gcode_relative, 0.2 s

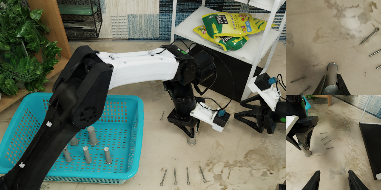R 285 -257 102, 45 79 -42, 87 -50 0, 50. L 249 -122 51, -18 -28 -94, -85 53 0, 19. Camera -244 0 713, 69 2 -72, 2 -100 -2

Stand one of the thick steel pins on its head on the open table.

T1 G91 G1 X0.0 Y0.0 Z0.0 A0.0 B0.0 C0.0 S50.0
T2 G91 G1 X0.2 Y-0.3 Z0.4 A0.0 B0.0 C0.0 S0.0
